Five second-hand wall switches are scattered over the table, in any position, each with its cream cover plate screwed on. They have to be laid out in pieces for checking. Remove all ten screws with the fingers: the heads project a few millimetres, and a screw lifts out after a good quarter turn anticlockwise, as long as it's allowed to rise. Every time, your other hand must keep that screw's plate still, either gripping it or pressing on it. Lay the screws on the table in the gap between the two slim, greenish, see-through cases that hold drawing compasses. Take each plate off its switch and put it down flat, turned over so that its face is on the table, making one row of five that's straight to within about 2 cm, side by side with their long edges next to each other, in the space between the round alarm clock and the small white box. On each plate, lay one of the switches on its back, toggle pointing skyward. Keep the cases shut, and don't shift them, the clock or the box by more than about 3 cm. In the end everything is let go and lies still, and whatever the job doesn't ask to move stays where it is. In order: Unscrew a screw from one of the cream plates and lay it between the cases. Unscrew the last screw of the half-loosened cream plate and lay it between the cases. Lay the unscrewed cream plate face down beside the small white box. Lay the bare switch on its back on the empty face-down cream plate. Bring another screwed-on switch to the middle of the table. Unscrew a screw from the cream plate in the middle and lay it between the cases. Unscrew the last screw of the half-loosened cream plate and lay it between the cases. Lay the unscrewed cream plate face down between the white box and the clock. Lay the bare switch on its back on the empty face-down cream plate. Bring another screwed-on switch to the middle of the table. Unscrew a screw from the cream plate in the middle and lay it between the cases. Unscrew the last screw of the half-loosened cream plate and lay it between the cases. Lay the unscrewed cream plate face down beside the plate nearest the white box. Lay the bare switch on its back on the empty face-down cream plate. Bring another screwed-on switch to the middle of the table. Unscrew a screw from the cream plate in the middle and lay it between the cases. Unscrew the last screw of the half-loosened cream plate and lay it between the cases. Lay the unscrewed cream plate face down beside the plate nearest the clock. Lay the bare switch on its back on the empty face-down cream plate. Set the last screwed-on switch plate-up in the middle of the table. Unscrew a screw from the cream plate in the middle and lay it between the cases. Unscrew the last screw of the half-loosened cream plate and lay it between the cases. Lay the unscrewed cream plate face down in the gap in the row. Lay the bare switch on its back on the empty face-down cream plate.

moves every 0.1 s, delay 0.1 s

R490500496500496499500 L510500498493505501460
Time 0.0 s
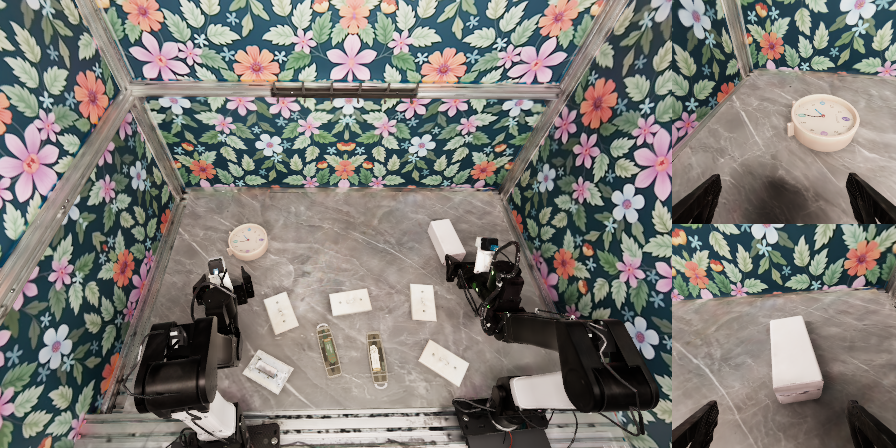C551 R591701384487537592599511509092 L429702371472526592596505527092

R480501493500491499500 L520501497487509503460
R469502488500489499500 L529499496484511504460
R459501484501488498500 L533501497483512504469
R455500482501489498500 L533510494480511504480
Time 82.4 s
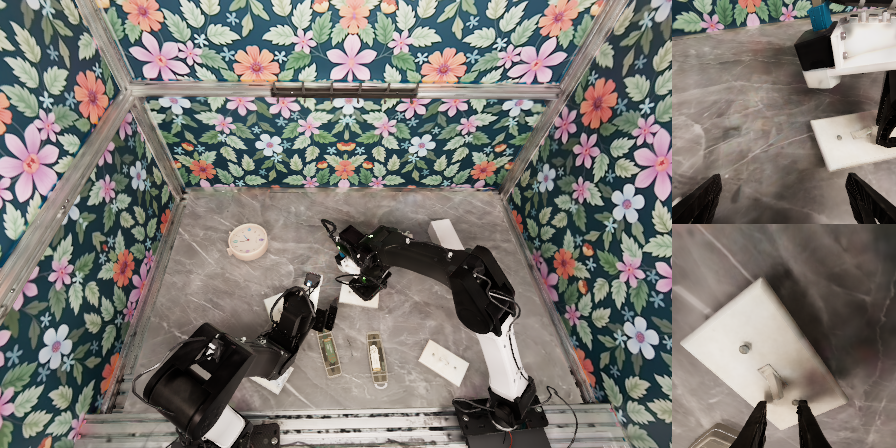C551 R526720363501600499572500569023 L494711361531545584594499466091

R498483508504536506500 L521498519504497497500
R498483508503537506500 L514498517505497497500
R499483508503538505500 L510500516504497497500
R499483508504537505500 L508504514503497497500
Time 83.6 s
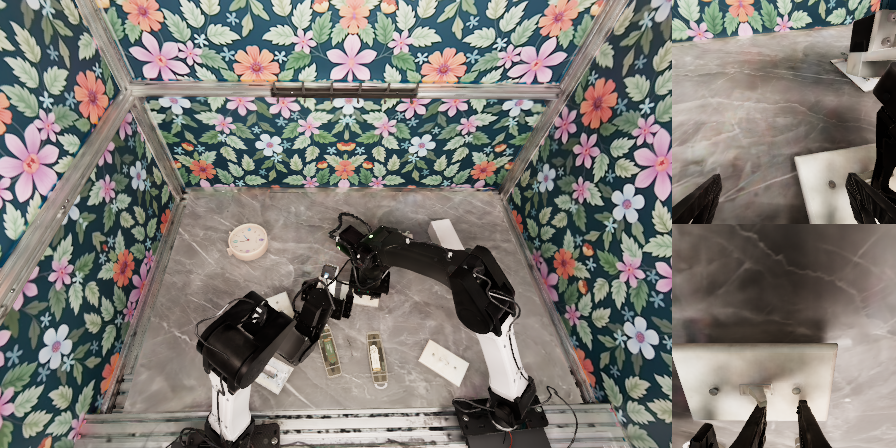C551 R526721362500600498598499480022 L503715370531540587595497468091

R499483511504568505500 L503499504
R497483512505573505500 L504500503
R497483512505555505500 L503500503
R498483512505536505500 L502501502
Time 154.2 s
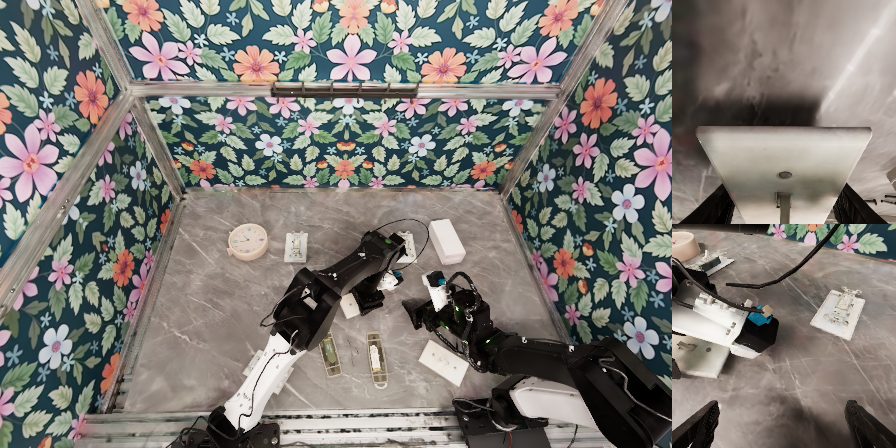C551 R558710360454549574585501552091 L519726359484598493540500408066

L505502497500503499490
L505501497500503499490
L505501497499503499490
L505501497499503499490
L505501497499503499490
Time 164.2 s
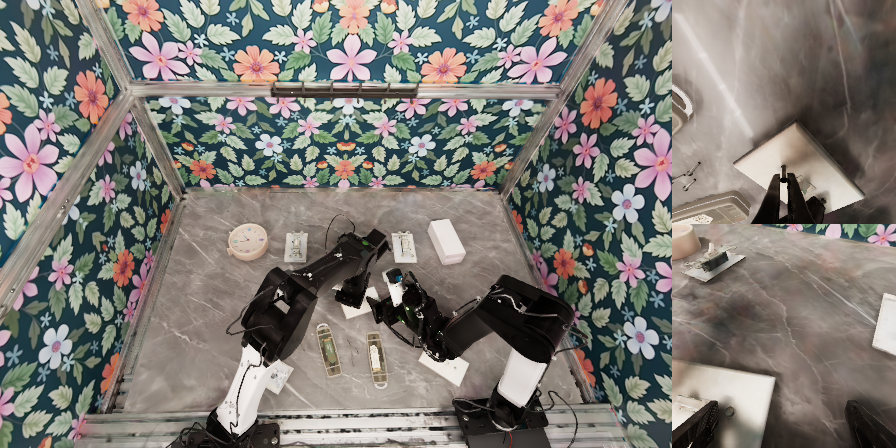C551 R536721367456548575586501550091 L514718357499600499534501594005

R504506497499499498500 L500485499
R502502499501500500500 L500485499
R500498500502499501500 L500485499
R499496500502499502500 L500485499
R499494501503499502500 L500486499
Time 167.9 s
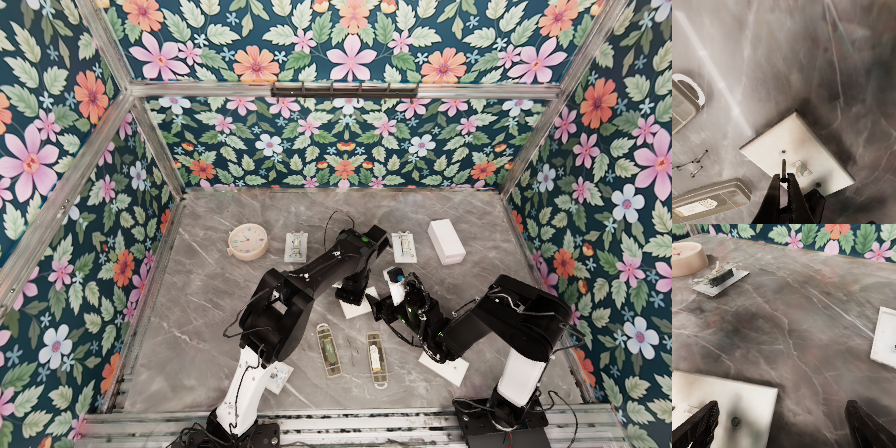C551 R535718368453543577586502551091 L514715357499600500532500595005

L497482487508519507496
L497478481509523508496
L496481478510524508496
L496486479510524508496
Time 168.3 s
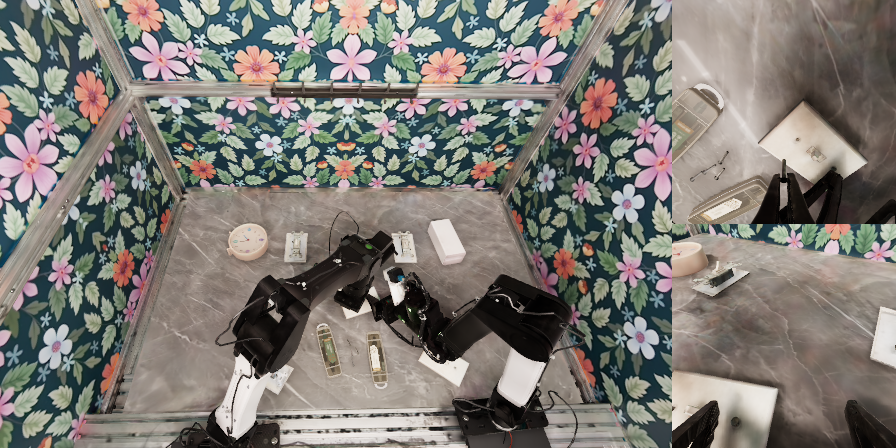C551 R535718368453543577586502551091 L513709351494599509551495586005

L495493478510524509496
L497496480511524509496
L498499480512524509496
L499499482512524508496
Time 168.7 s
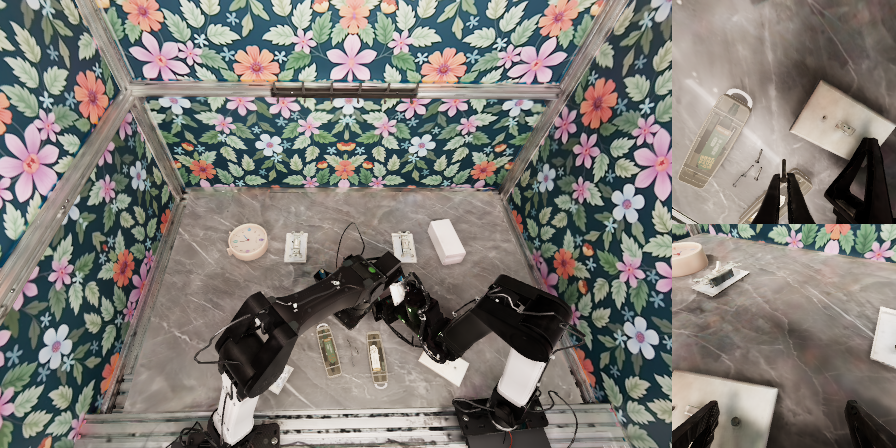C551 R535718368453543577586502551091 L511707341488597519570495571005

L499502483512524507496
L500505485513524507496
R499495500 L500511488513524507496
R499491500 L502515490513524507496
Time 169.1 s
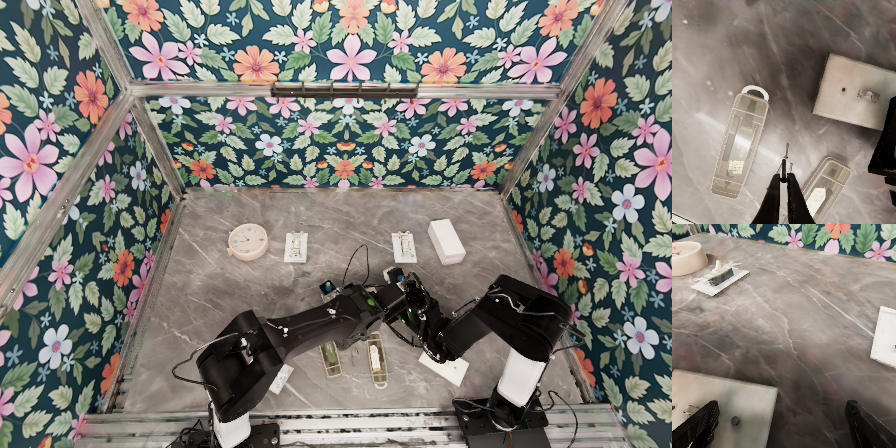C551 R535718368453543577586502551091 L509709333487595530584495553005

R499490500496506502500 L504519496513523507496
R500494500490511503500 L506521500513523506496
R500500499485515503500 L508522505514523505496
R504505498482518502500 L509521508514523505496
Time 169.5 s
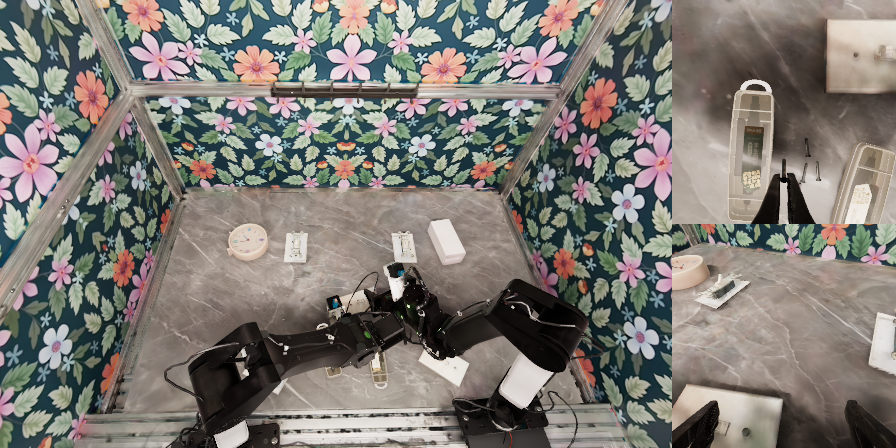C551 R533712369455544578588509546091 L507718328487590542596500529005

R507511496481520501500 L511516510511517502496
R509513495480521501500 L513511511509511500496
R509514494480522501500 L512506510506505499496
R509512494480522501500 L509505507504503500496
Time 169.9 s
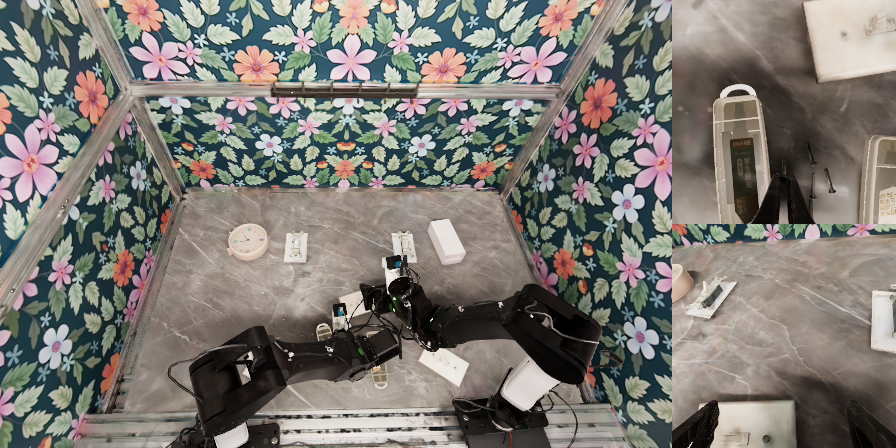C551 R532711369464554576593518531091 L508722329491586550599500517005

R509510494481522501500 L505505505503502501496
R510510493481522501500 L503506503502502502496
R510510493481522501500 L502506502501502502514
R510511492481522500500 L501507502501501502512
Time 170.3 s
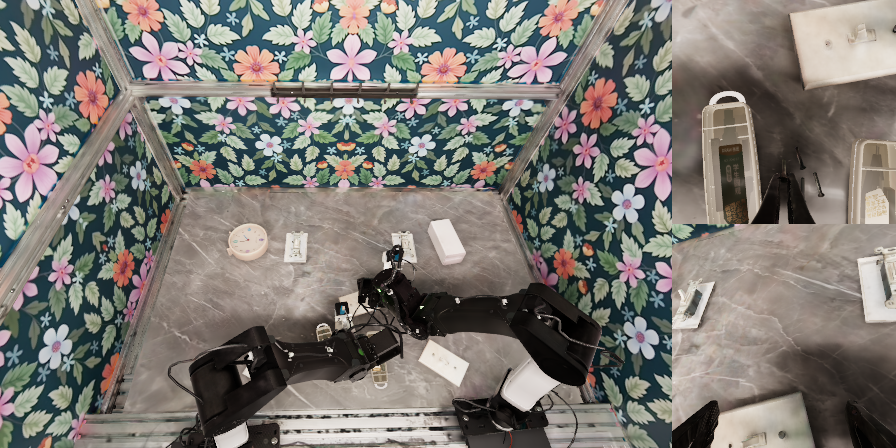C551 R530710369475566571596529506091 L510722330494585552599498515007

R510514491480522499460 L501498501501501502509
R510518490480521498460 L500488501
R511520488479521498460 L499477509507506500500
R510520487479520498470 L499469518513510498500
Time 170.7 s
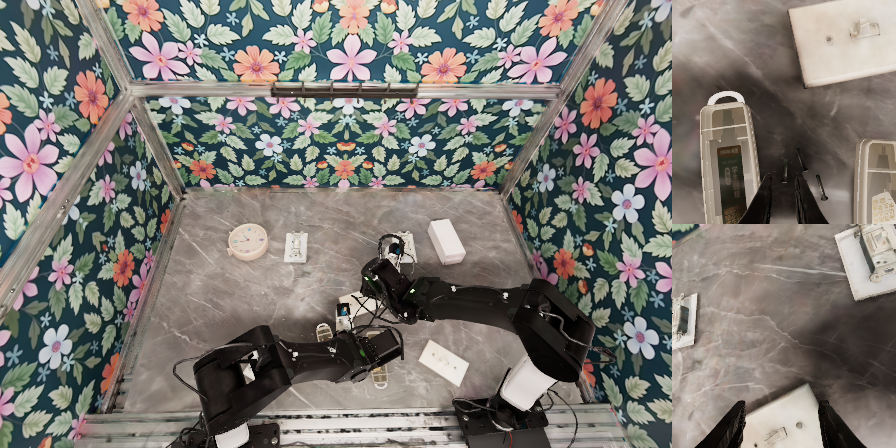C551 R529708369483575565593533486048 L509722330492585552599501514016

R508518487479520499480 L498469526517512496500
R508517488479520499494 L498474531518512495500
R509517488478520499500 L498481534517511496500
R509518487478519499500 L501482534517511495500
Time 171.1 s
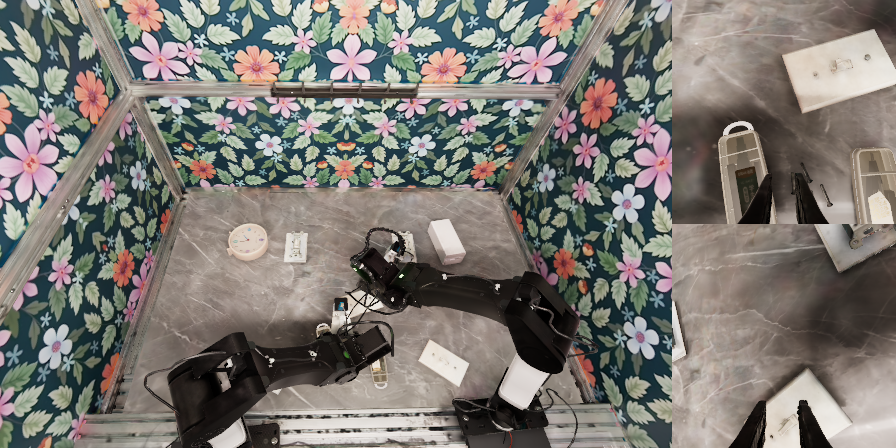C551 R528708368490584554587534464023 L507717335499578563600499502016

R510518487478520499500 L505480534517512494540
R510517486478520499500 L507479534518512493540
R509517486478519499500 L508478534518512492540
R508516486477519499500 L509479533517512492537
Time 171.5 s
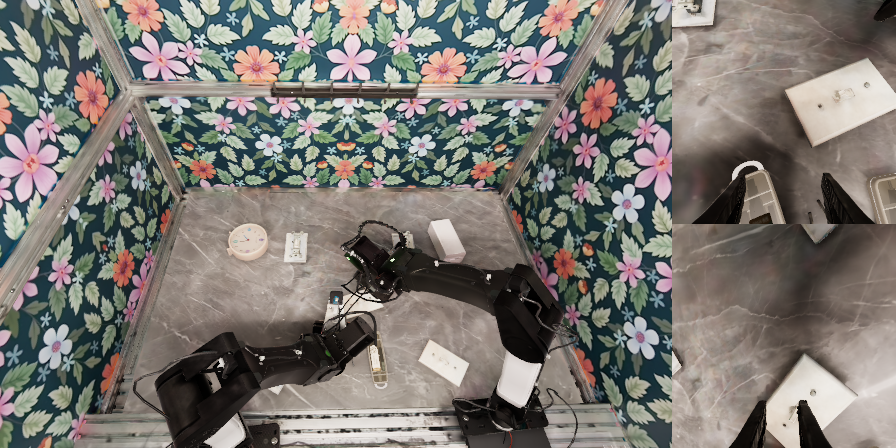C551 R527709367493591540577530443023 L504717343506570572600500492060

R508516486477519499500 L511479532517512491526
R508516485477519498500 L513479532517513491509
R508517484477519498500 L514482530516514491500
R508517484477519498500 L514485530515514492500
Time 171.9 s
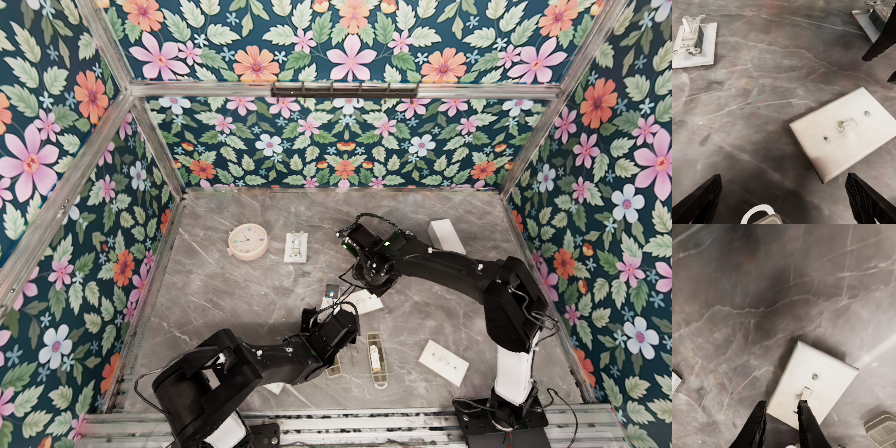C551 R525709367494597525563523426023 L502715350513559579599499484091

R509519485478517498500 L515487527515514492500
R510520485480515498500 L516487525515513491500
R510519486484510497500 L516485519513511492500
R510520487489506495500 L516484517512510491500
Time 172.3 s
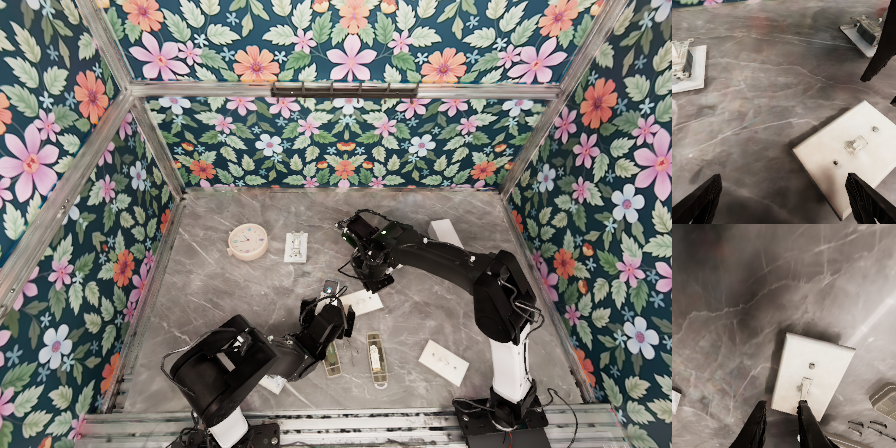C551 R525710366492599511550514414023 L502717357521552583597500475091

R508520489492503495500 L516483516512509491500
R508521491494502494500 L513487515511509492500
R509522491494501494500 L511488512509507493500
R509521492494501494500 L511487511507506494500
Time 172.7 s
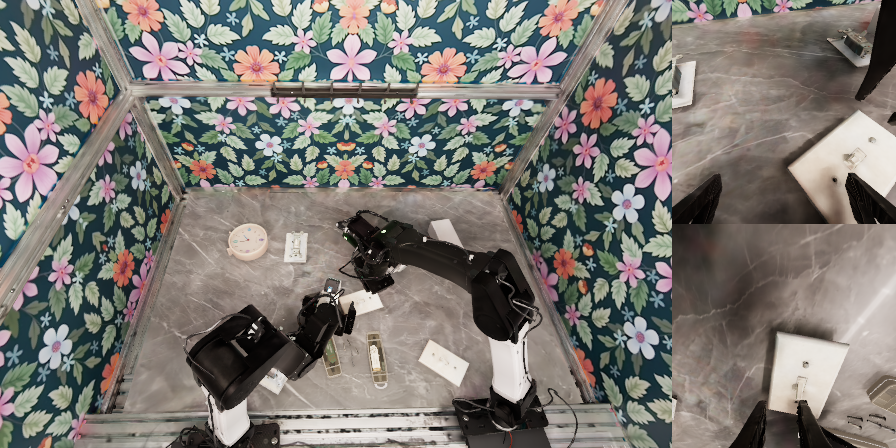C551 R525711365491599508547511412023 L504718360527546585595500469091

R510520491494501494500 L511488511506505494500
R510519491494501494500 L510491512505504494500
R510519491494500494500 L509491511504503494500
R510519491494500493500 L510487510505503494500
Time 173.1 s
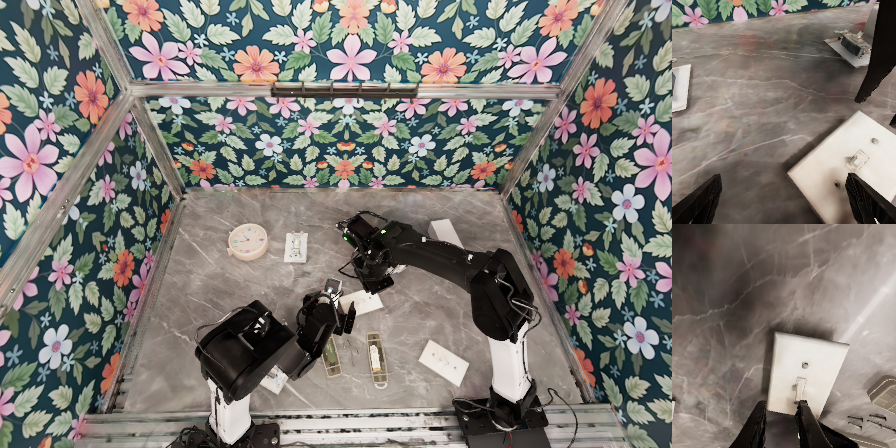C551 R525712365491599507546510412023 L504719361529544585594501467091

R509517492495500494500 L511483510505503493500
R508510494497500496500 L510484509505503493500
R506503496498500497500 L510485509504503494500
R503499499 L509486508504503494500
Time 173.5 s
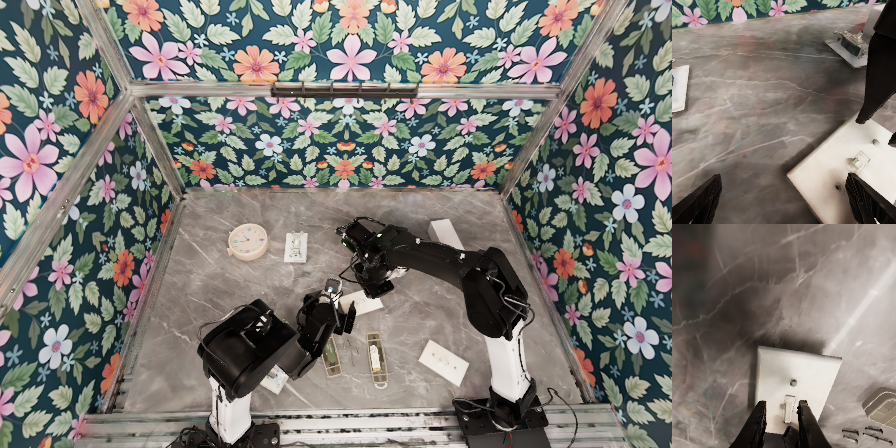C551 R526717363495600503547504412023 L505718362530543585594500467091

R501498501 L508488507504502495500
R500497502 L505492504503502497500
R499497503 L503496502
R499497503
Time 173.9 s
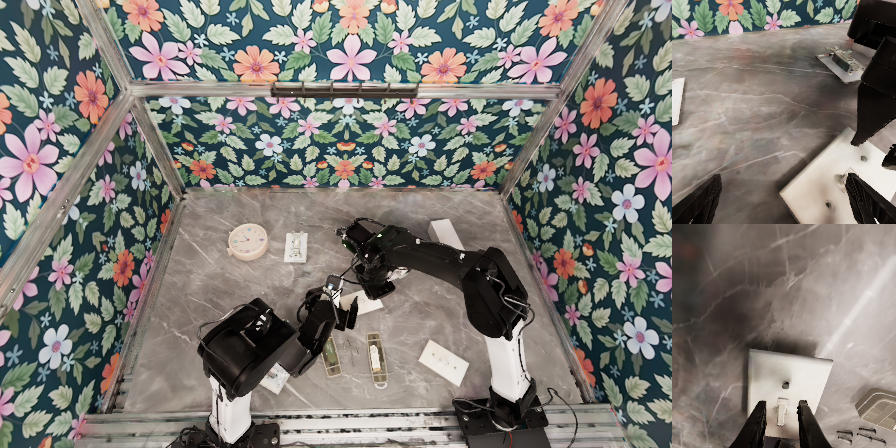C551 R527717362497600501547503412023 L507715363534539586593497464091

R499498503
R499499503
R499499502
R499499502
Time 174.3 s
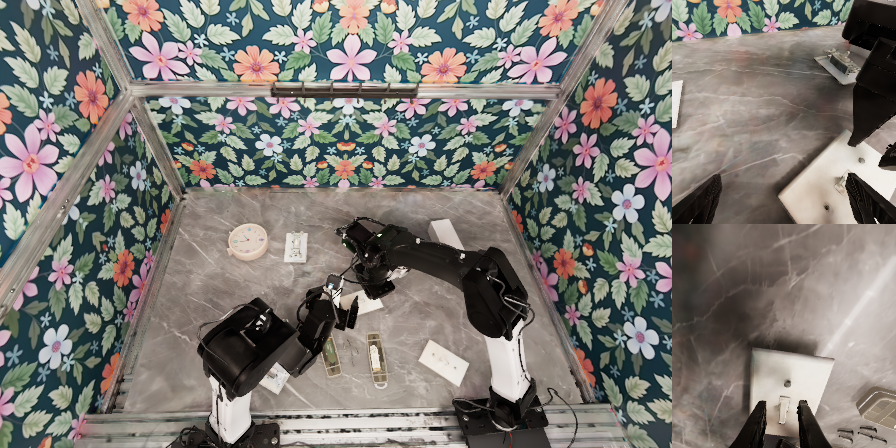C551 R527716363496600502547503412023 L507715364534538586593497464091

hold
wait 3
R500504498 L499504499498499501500
R499507497499498499500 L500507499497499502500
R500511496498498498500 L498512497495499504500
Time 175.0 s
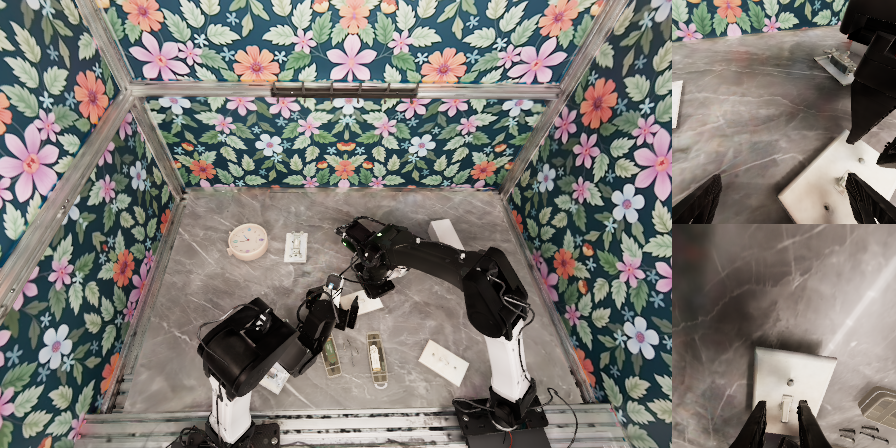C551 R527716363496600502547504412023 L507715364534539586593497464091

R501515496497498497500 L496517494493499505500
R502516496497499497500 L494521492492499506500
R502514497498499497500 L493522491491499506500
R501511497 L493522490491499507500
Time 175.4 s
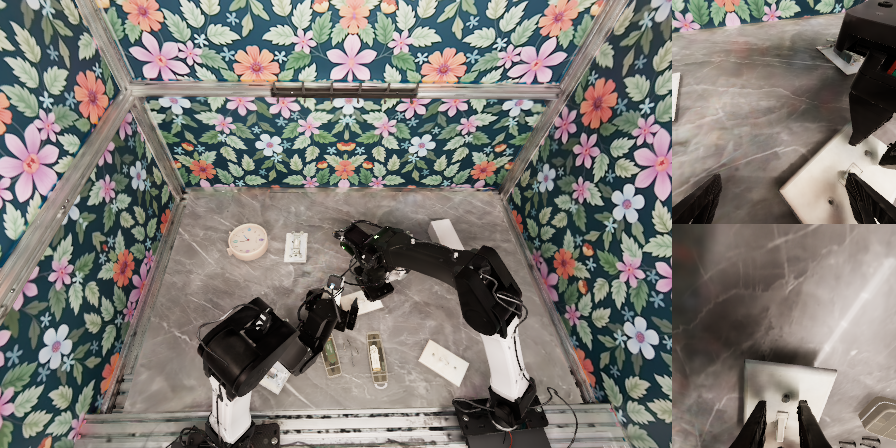C551 R528720362500600499547500412023 L507718363533543584593499464091

R501510497498499498500 L493521490491499507500
R501508497 L495516492494499505500
R501507497 L495514492494499504500
R501507497 L494514492495499504500
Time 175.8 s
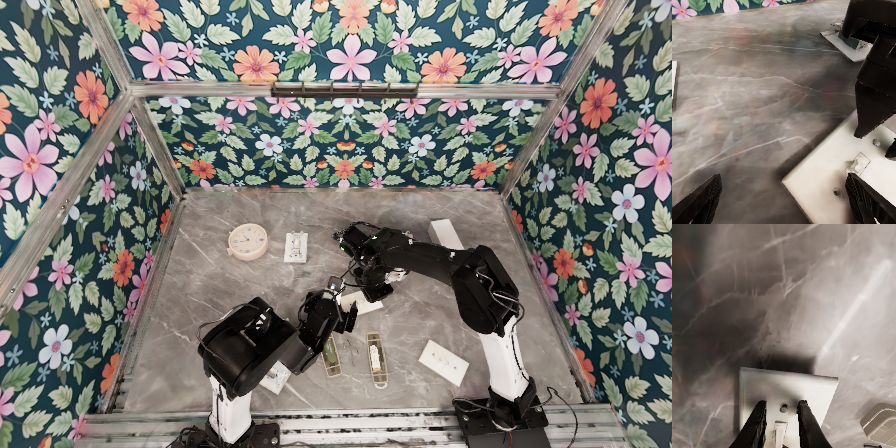C551 R528722362501600499547498412023 L506720363531547582593500464091

R501507497 L494514492495499504500
R501506497 L494514492495499504500
R501506497 L494514492495499504500
R501506497 L494514492495499504500
R501506497 L494514492495499505500
R501506497 L493513493495499505500
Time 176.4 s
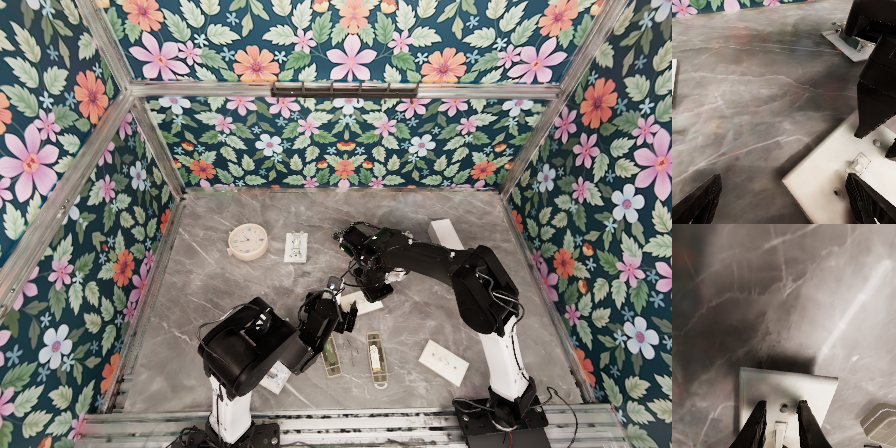C551 R528722362501600499547498412023 L506720362531547582594499465091

R501506497 L494511494496500504500
R501506497499499499485 L494511494496500504500
R501506497499499499485 L494511494496500505500
R502506496498499499486 L495511494497500505500
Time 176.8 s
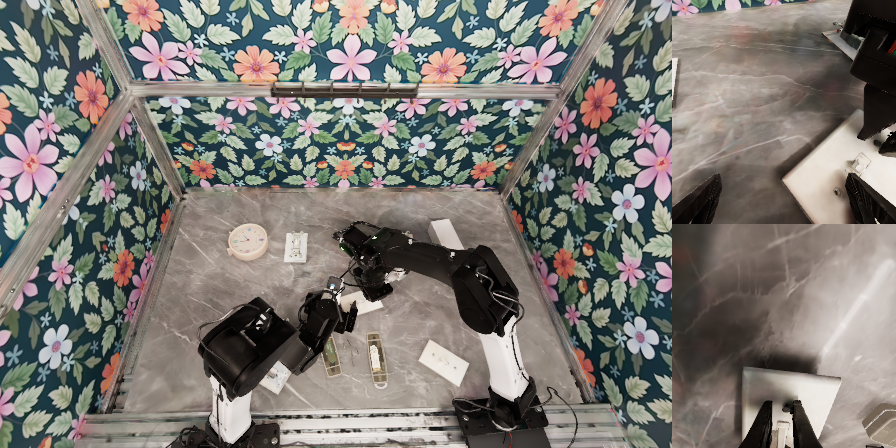C551 R528722362501600499547499412007 L506720362531548582594499466091

R501506497499499499494 L494511494496500505500
R500504498500499500500 L495511494496500505500
R500501498 L495511494496501504500
R500501499500477501500 L495511494496501504500
R500500499500454501496 L495511494496501504500
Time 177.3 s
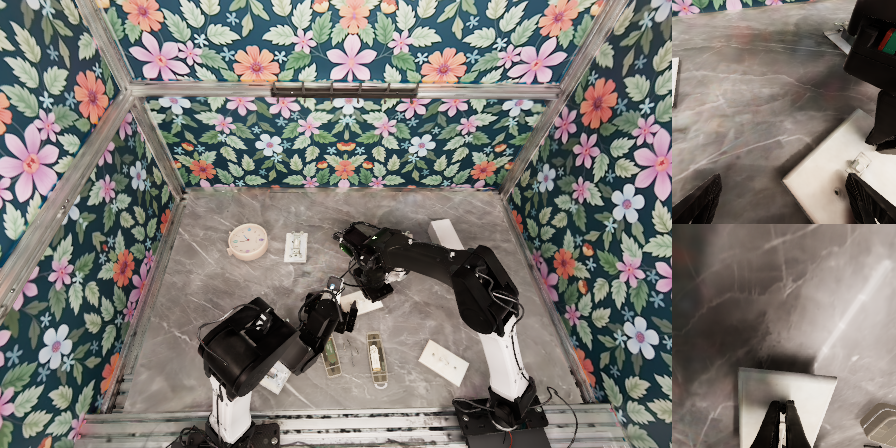C551 R528722362501600499548498413005 L506720362530548583594499466091

R499500499500436501496 L496511494496501504500
R499500498500427501496 L496511494496501504500
R499499499500422501496 L496511494496501504500
R499499499500420501496 L496511494496501504500
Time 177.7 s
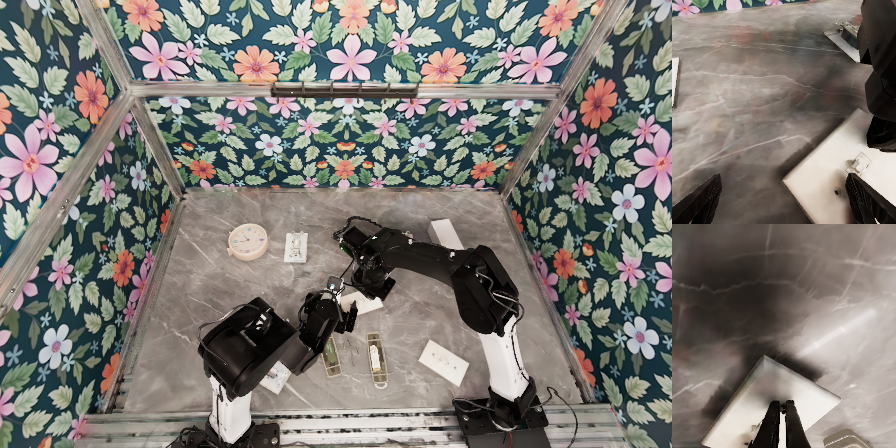C551 R528722362501600499587498451005 L506720362530548583594499466091

R499499498500418501496 L496511494496501504500
R499498498500418501496 L496511494496501504500
R499498499500418501496 L495511494497501504500
R500498498500417501496 L496511494497501504500
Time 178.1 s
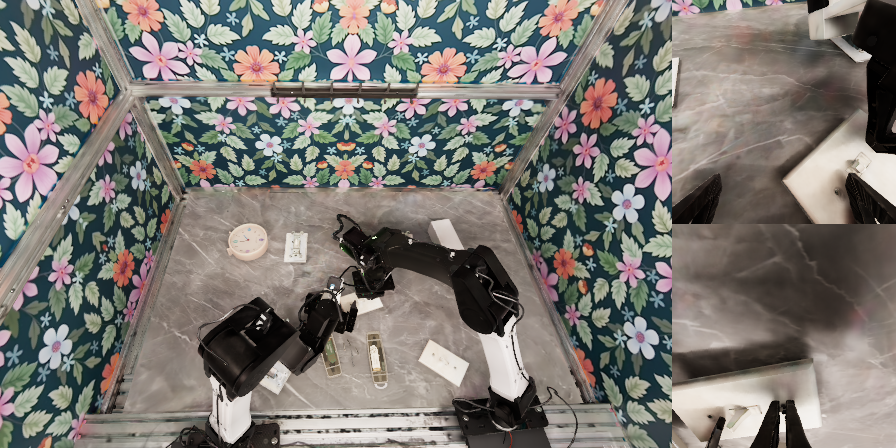C551 R528722362501600499597499525005 L506720362530548583594499466091

R500498498500439501496 L495511494496501504500
R500498498500461501496 L495511494496501504500
R499495498500480501496 L495511494496501504500
R499491499500489501496 L496511493496501504500
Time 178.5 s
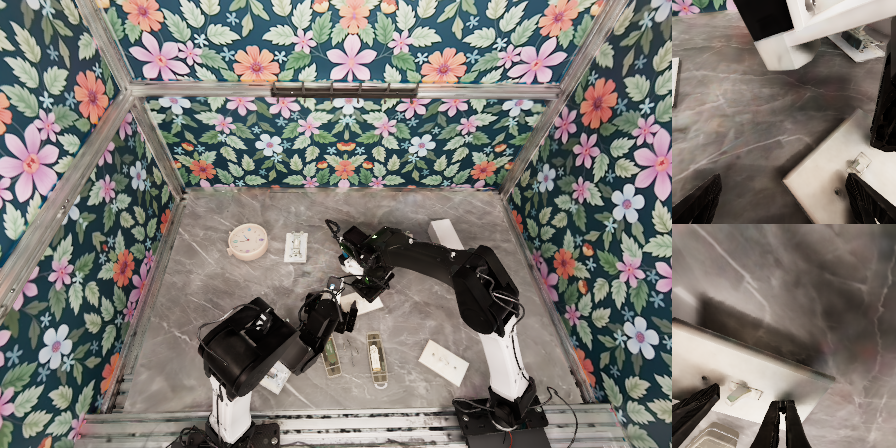C551 R528721362501600499567500574005 L506720362530548583594499466091

R499485499500494501496 L496511493496501504500
R498480500500497501496 L496511494496501504500
R498478500 L495511494496501504500
R498478500 L496511494497501504500
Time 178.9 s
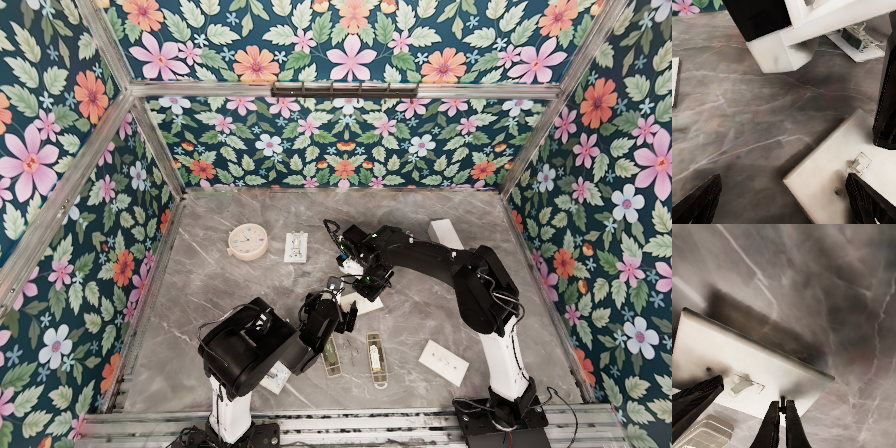C551 R528719363502600498564500577005 L506720362530548583594499466091

R498483499 L496511494497501504500
R497486500 L496511494497501504500
R497487500 L497505497499501502500
R497487500 L499501498500501501500
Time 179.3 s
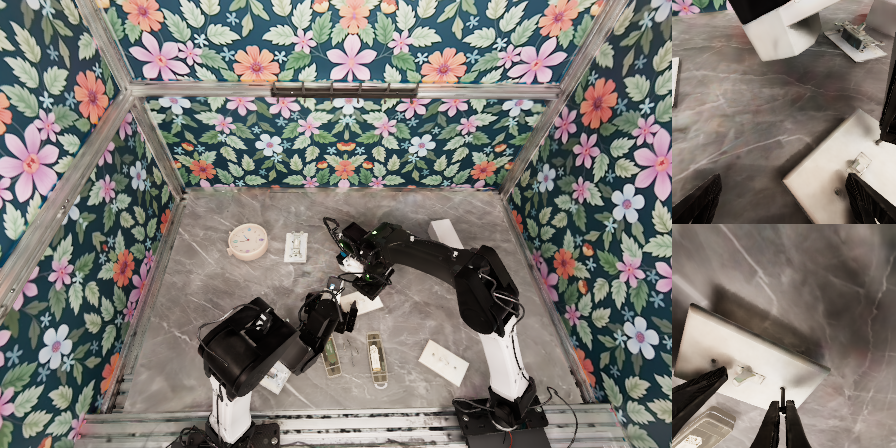C551 R528718362503600498564500577005 L506720362530548583594499466091

R497488500501499503496 L500498500502501500500
R496488501501499503496 L501495501503501499500
R496488501501499503496 L502493502504501498500
R496489501502500503496 L503491502505501498500
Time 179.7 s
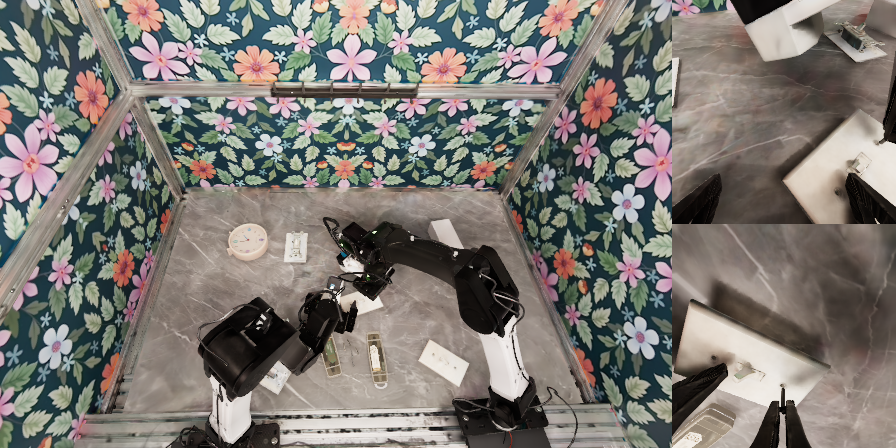C551 R528717362503600498564500577005 L506720362530548583594499466091

R497492500 L504489503505501497500
R498493500 L505486505506501496500
R498493500 L505486505506501496500
R499495499 L505486505506501496500
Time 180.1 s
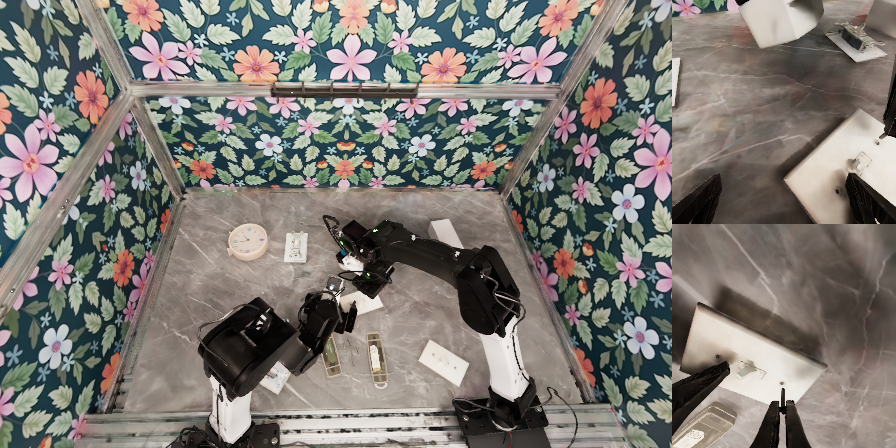C551 R528716363502600499564500577005 L506720362530547583594499466091

R499498499 L505486505506501496500
L505486505506501496500
R500503498 L505486505506501496500
R500503498 L505487505506501496500
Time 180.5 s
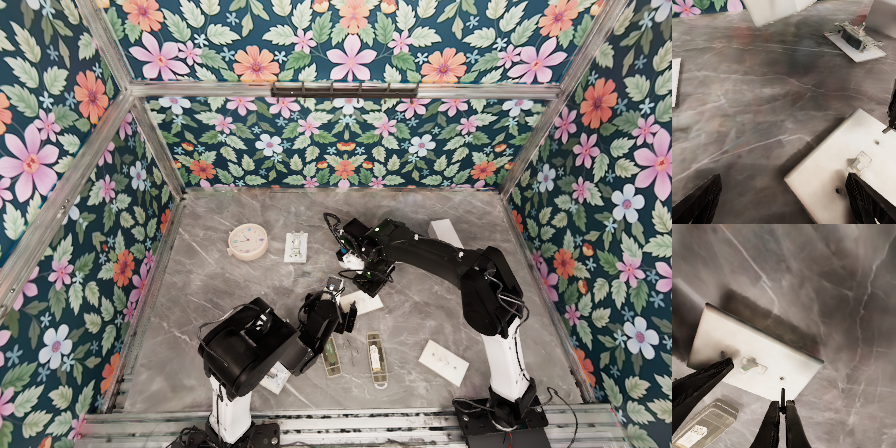C551 R528714363501600500564500577005 L506720362530547583594499466091

R500503499 L506487505505501496500
R500502500 L506487505505500495500
L505488505504500495500
L504489505504500496500
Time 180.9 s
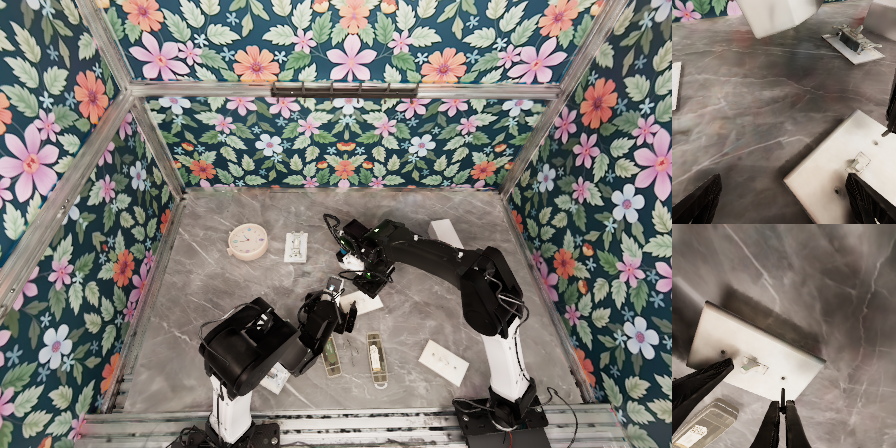C551 R528714363501600500564500577005 L506719363531545584594499465091

L503492504503500497500
L503494502
L502497501
L501499501
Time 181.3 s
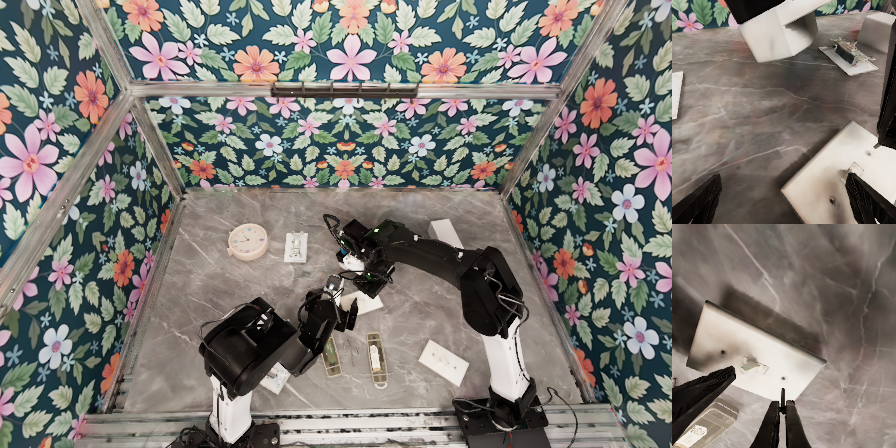C551 R528714363501600499564500577005 L507717363532542585594498465091

hold
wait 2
R502493495501497504496 L501495500499501500500
R504486491503494508496 L501490500498502501500
R514479484504492510496 L502488499496506503500
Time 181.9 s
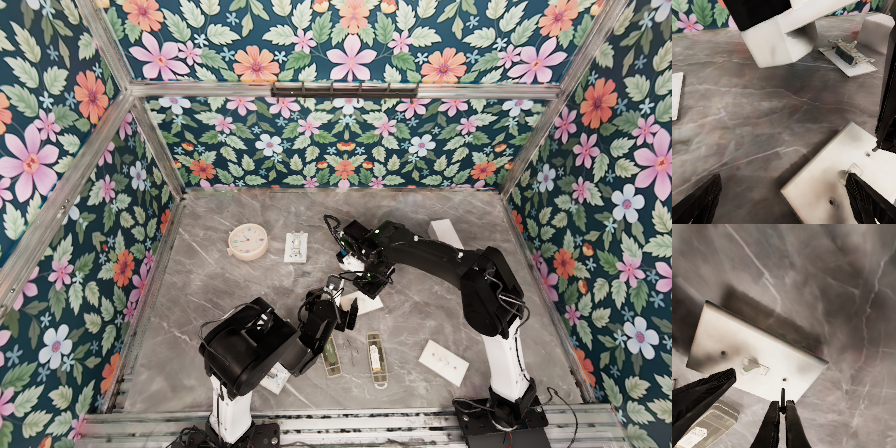C551 R528715361500600499563501577005 L507717363532542585594498465091

R519473483506491512496 L503484500495511505500
R521475484506491512496 L503486500494513506500
R525483485506491511496 L502492498492514508500
R528491486506491510496 L504497494491515510500
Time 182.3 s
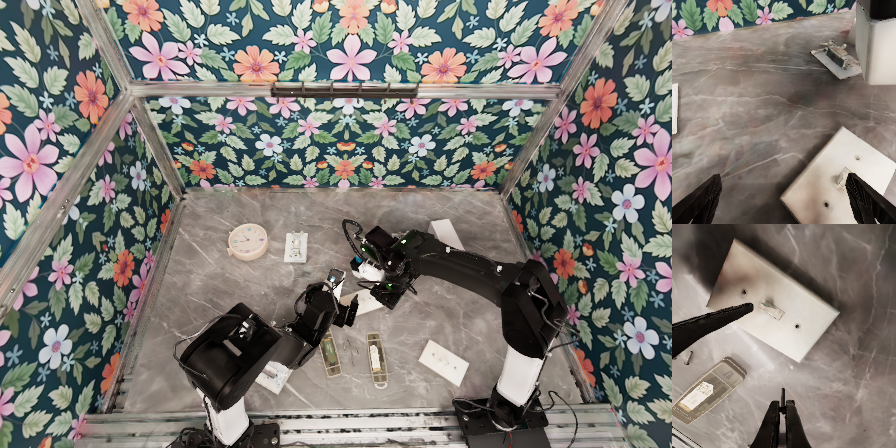C551 R537708353491600502558504581005 L507713364537546581591500459091

R531494484505490510496 L505498492491516510500
R519494492505492508496 L503499493493512508500
R517494493506491509496 L503498492493512507500
R520497490506491509496 L504497492492513507500
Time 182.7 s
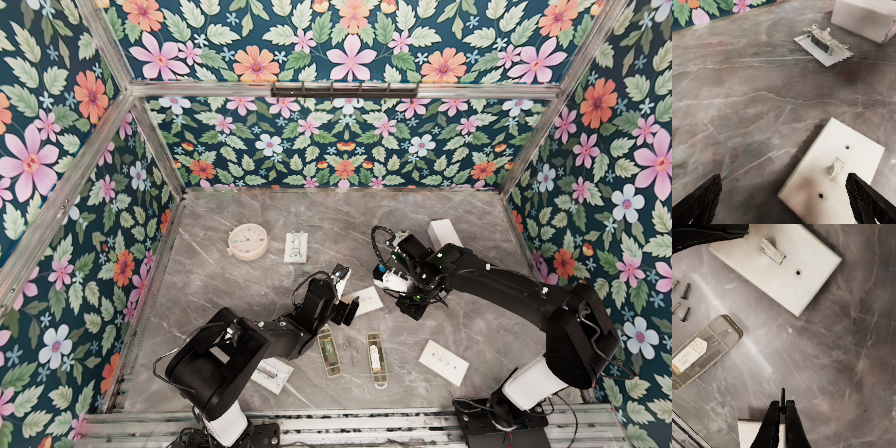C551 R548706347483599504554505584005 L509712363542554573585503448091

R530500483505490510496 L505494494492514507500
R521496490504492508496 L504492495495511505500
R513496485505490509496 L504494493494513506495
R510498477505489510496 L505496490492515508495
